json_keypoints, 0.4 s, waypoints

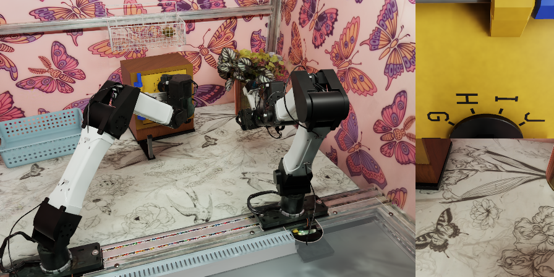R 346 -309 136, 88 15 -45, 17 -99 0, 59. L 501 -72 213, 99 12 0, 0 -1 100, 84. Camera -685 148 715, 82 -26 -51, -30 -95 0
{"right": {"points": [240.2, -327.8, 189.4, 339.3, -270.3, 136.2, 352.8, -348.3, 135.9]}, "left": {"points": [381.8, -86.3, 212.8, 501.0, -72.2, 264.8, 500.8, -71.6, 160.3]}}

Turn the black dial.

{"right": {"points": [240.2, -327.7, 189.3, 339.1, -269.6, 136.0, 352.9, -348.6, 135.6]}, "left": {"points": [326.1, -94.1, 212.2, 445.5, -80.7, 264.4, 445.1, -80.2, 159.2]}}
